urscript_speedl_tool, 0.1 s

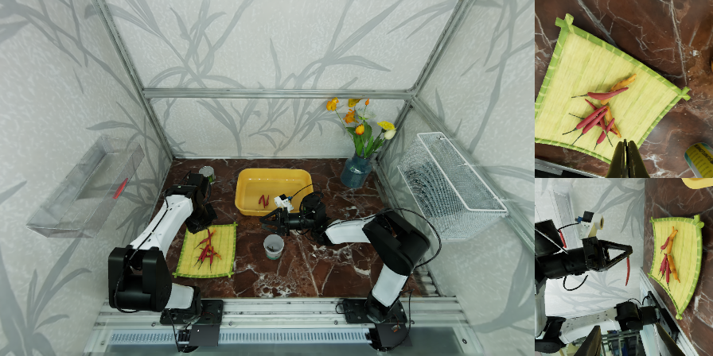R -8 702 379, -99 13 -1, 13 99 -3, 43. L -223 736 386, 2 99 13, 85 -8 52, 3. Camera 868, 0 76 64, 100 0 0

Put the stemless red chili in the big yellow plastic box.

speedl(in_tool([0.000, 0.000, 0.000, 0.00, 0.00, 0.00]), a=5) # right
rq_move(136) # right
speedl(in_tool([-0.076, 0.098, -0.033, -0.15, 0.09, 0.55]), a=5) # left
rq_move(255) # left
